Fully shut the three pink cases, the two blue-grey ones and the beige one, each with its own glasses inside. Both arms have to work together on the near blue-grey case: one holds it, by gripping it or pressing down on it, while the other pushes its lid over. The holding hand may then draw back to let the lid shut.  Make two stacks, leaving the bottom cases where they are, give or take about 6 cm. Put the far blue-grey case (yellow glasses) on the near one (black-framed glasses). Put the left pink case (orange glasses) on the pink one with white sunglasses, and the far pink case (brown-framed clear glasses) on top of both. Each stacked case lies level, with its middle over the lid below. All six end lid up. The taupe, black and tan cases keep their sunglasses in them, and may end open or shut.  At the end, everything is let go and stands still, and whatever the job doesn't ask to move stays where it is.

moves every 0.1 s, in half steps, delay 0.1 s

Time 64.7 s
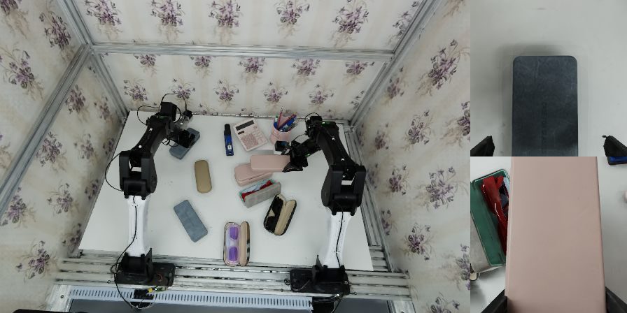C557 R551721385443582498498501600069 L445734425523589538586499449091

R429514512498474500490 L496538506
R440512503496478498490 L496536502
R460506500494484498490 L496532500
R476510497496490498490 L496536496
R486516495496494498490 L496536494
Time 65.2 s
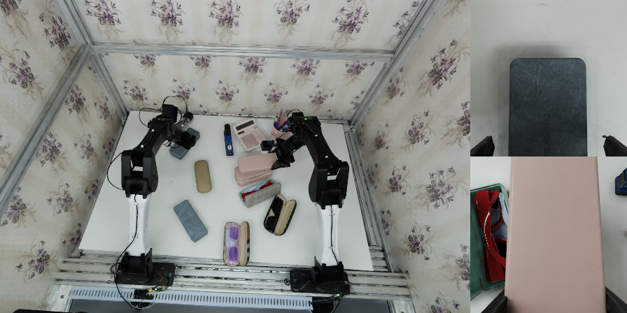C557 R538723389443582491483499599069 L445739427524589539586499449091

R490522493494496498490 L496536492
R492524494494496498490 L496532492
R492528494494496498490 L496524494
R494530496 L496520494
R494528496 L496518492
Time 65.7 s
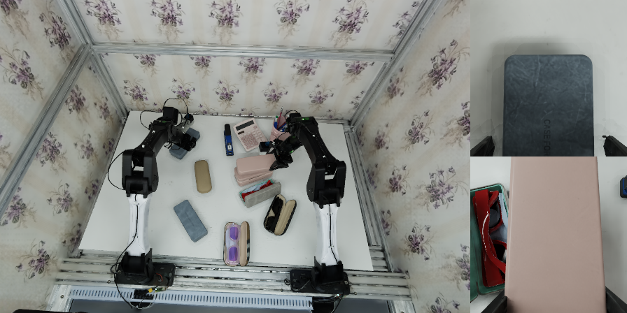C557 R537725388444582489481500598069 L445742427524589539586499449091

R496528496 L496516492
R496524496 L496518492
R496516498 L496514492
R494514500 L496508496
R496512498 L496504498
